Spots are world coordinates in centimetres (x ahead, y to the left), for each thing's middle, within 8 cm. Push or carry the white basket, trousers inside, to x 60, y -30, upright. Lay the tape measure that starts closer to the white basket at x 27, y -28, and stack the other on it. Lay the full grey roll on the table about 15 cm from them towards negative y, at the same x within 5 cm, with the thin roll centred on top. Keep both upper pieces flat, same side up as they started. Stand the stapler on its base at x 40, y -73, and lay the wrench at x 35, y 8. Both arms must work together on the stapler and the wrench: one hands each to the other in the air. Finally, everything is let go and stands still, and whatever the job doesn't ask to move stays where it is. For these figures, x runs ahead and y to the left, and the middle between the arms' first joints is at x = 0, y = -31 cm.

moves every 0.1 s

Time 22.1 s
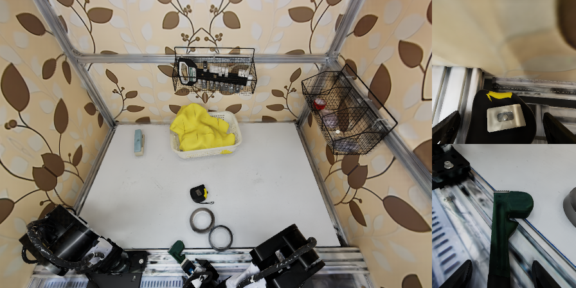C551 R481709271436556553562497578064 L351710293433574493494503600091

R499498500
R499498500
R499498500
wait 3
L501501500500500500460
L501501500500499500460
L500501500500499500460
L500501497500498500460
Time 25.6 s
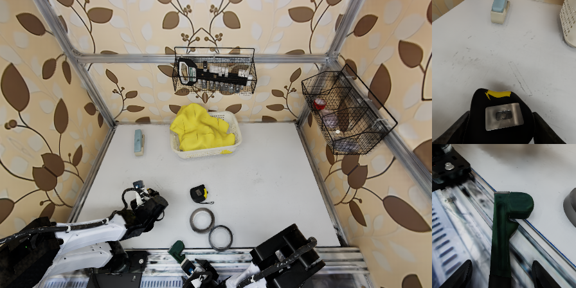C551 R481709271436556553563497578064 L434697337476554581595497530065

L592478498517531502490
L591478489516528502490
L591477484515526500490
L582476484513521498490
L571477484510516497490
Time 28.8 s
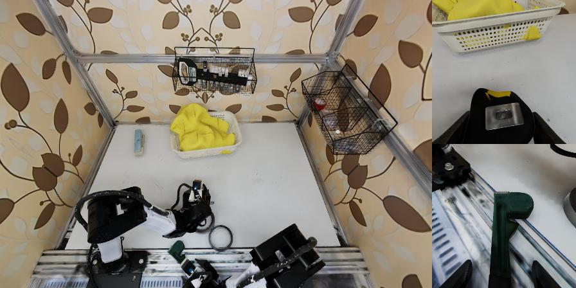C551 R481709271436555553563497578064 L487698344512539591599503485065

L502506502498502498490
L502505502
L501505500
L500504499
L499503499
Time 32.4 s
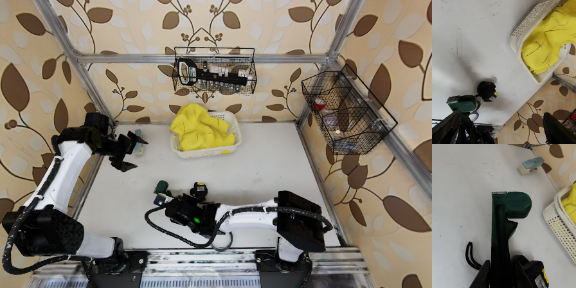C551 R464679327447557562542454578024 L432652357547580537540444572091

R456444573517488496490 L512497483493504493500
R460443565514491501490 L511496487495504495500
R463442558512495506490 L510496489496503495500
R471453534509496509490 L507496492497502496500
R477463516507496510490 L505497495498502498500
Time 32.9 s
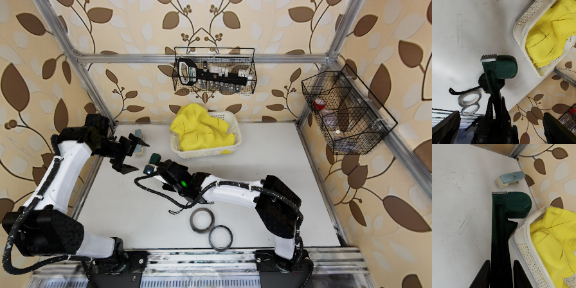C551 R455669351449555566536443574024 L434652354551580532539445574091

R481471502505495510490 L503498497
R481472500505495510490 L502499499
R481470502505496511490
R481469503505497512490
R482469503505498512490 L499501501
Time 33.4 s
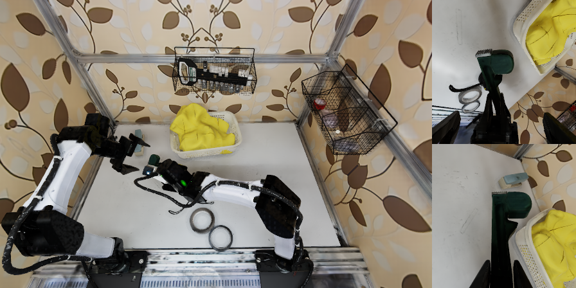C551 R454668350448556564532443576024 L435651353552579531540445573091

R484471504505499512490 L499501501
R487476503505499510490 L499501501
R491483503504500508490
R494488502502500505490
R497492502502500504490
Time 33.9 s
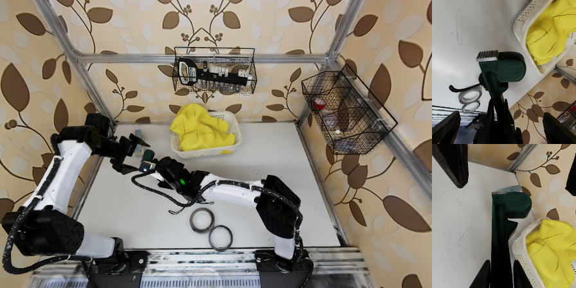C551 R451663351443549566536443574024 L435651353552579531540445574091

R498495501
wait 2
R502503500
R502503500
R502503499
R502503499
R502503499
R502503500
R502503499
R502503499
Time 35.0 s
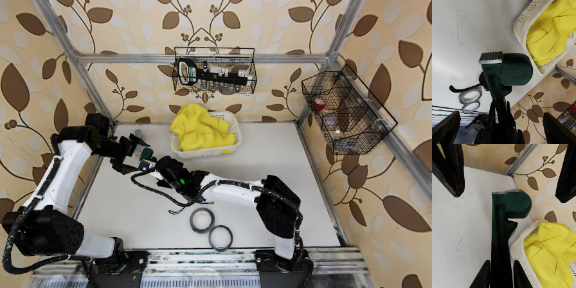C551 R450661351441547566537443573024 L435651353552580531540445574091

R502503499
hold
hold
hold
hold
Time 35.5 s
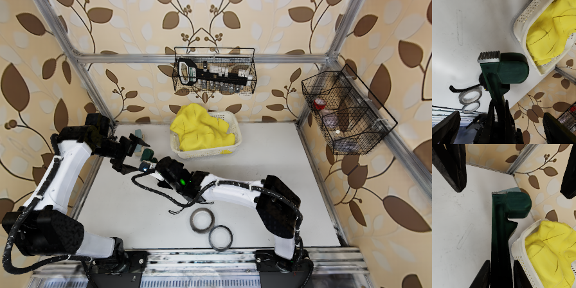C551 R450662351442548566537443574024 L435651353552580531540445574091

L509511509503497499483
L518521518505495498483
L526531516503495498490
L527530512503495498500
L522521508502496498500
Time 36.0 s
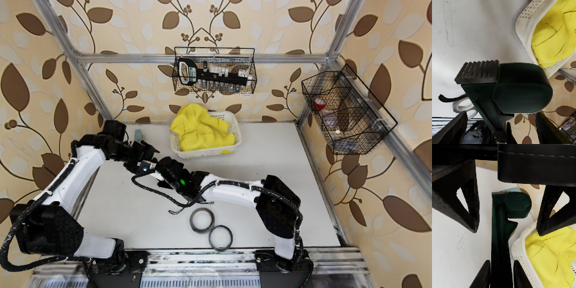C551 R450662351442548566537443574024 L443663356552580531540445574075

L517517503501497499500
L509507502
L504504500
hold
L500501498
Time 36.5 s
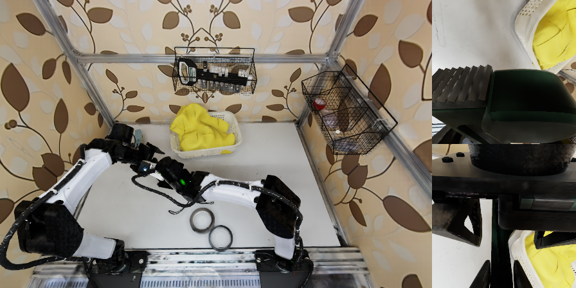C551 R450662351442548566537443574024 L446666358552579533539444573075

L500501497
L500501496
L500500496
L500498497
L500498499
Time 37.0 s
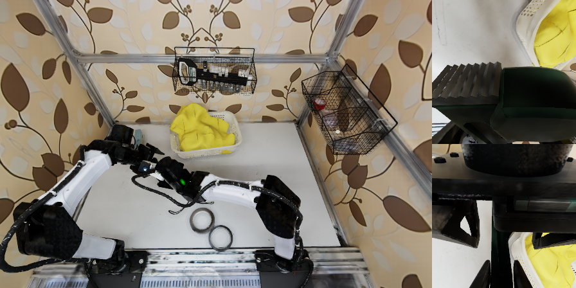C551 R450662351442548566537443574024 L446666357552579533538444574075

hold
hold
hold
L500501500499501500460
L500501500500501500460
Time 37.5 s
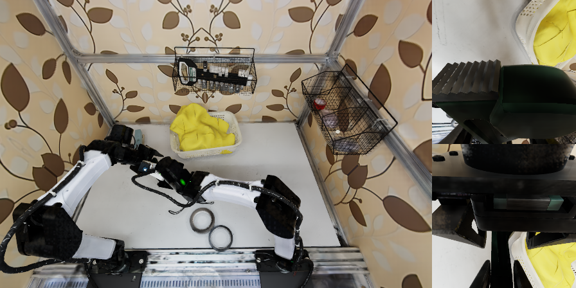C551 R450662351442548566537443573024 L446666357552579533537444574046

L500501500500501500460
L501500501500501500464
L501500501500501500467
L501499501500501500467
L501500501500501500467
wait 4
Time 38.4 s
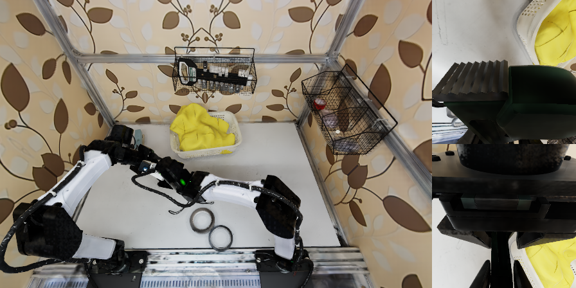C551 R451662351442547566537443573024 L446666357552579533537445574034

hold
hold
hold
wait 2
R500499500500500500530
R500499500500500500530
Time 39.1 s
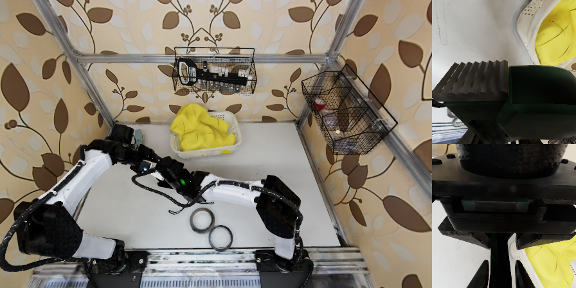C551 R450660351441545567539443573040 L446667356551580531539446575034

R500499500500500499526
R501516499498500495500 L501493502503499498490
R507529493495500490500 L502490503504499497490
R513530486495500489500 L501490503504499497490
R528524468494502489500 L488499505501497498490
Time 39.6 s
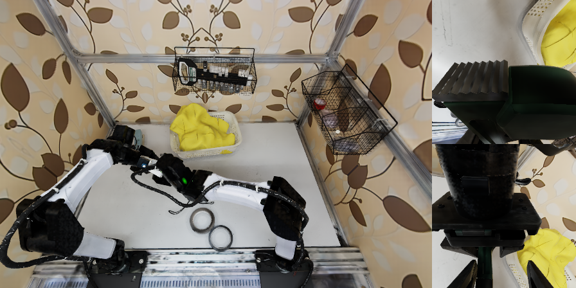C551 R450654349438540567541443572053 L446668356551581530539447575034

R543516453494503489500 L474507506498495499490
R544528435483505484500 L453523505490491502490
R538547427473507479500 L438537502483489504490
R534573425463506472500 L432548500475486506490
R537590427458505465500 L430548500473485507490
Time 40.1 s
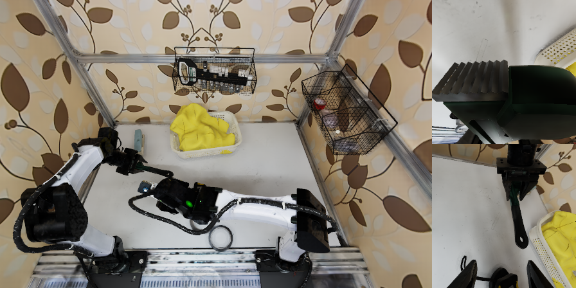C551 R458656325440556557534453581053 L427676359545585527528458586034

R549591434456502463500 L429542502474484508490
R557588438455499464500 L428540502474484508490
R569582449457500466500 L429542500474484507490
R577578458459501468500 L431545498473484506490
R577569473468503472500 L441546494476487504490
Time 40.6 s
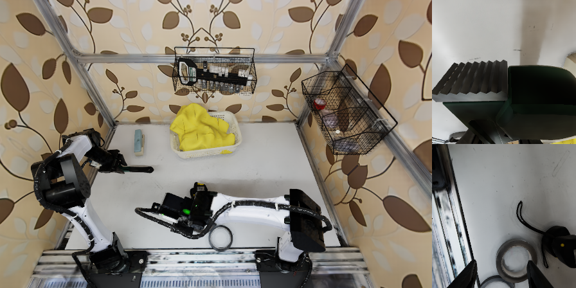C551 R475682305466592518520489597053 L395695366532594513506485599034

R573554484477504476500 L449544492479489503490
R551531487485503484500 L468539489484493501490
R533517489491501489500 L482534488488496500490
R523512491493500491500 L495527485490498499490
R522513492495500490500 L501523483490499498490
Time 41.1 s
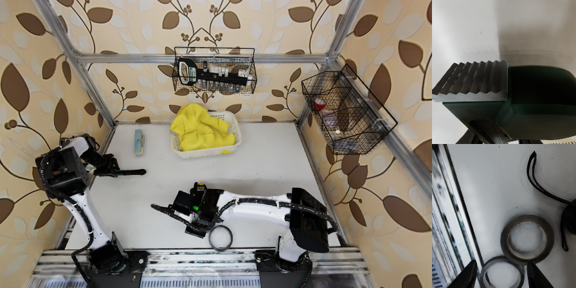C551 R485689303474596508523498597053 L383707369528596508499492600034

R523514493495500490500 L503519481490499498490
R523514493496501489500 L504517478489499497490
R521512494496501490500 L505515477488499497490
R516508496497501492500 L504513477489499497490
R511506498498501495500 L504512477489499497490
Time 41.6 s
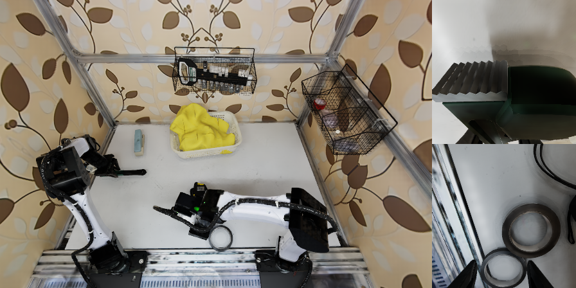C551 R489692302480598505523500597053 L383708369528596508499492600034

R507505499499500496500 L504512477489499497490
R504504499 L504510479489499497490
L503507483491499497490
L503502488494500498490
R498501500 L502499493497500499490
